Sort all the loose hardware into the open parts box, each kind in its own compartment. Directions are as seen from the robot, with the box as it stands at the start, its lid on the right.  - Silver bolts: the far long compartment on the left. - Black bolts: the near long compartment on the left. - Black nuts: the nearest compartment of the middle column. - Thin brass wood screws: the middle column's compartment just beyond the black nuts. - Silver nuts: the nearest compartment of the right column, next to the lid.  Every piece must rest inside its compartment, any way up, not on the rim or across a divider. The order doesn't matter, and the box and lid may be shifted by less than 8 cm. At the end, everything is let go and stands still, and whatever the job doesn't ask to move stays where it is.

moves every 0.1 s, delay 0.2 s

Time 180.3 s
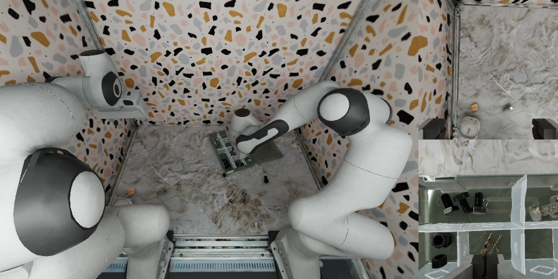C550 R539710406500600499468501595002e600579345 L416632384500600500600500503078e439556268

R500515505
R500508505
R500504505
R500502504
R501501501
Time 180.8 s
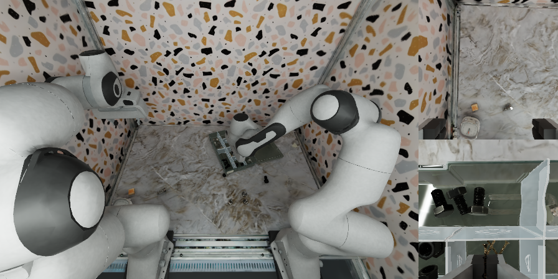C550 R539715406500600499468501595002e600583349 L416632384500600500600500503078e439556268

R502501497
R502501496
R502501496
R502501496
R502501496
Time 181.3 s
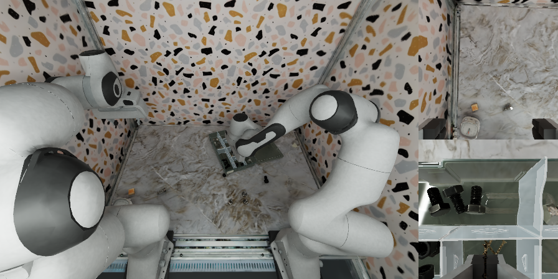C550 R539715407500600500467500595002e599583349 L416632384500600500600500503078e439556268

R502500496
R502500496
R501500496
R501499497
R501499498
R502498500
R502498500
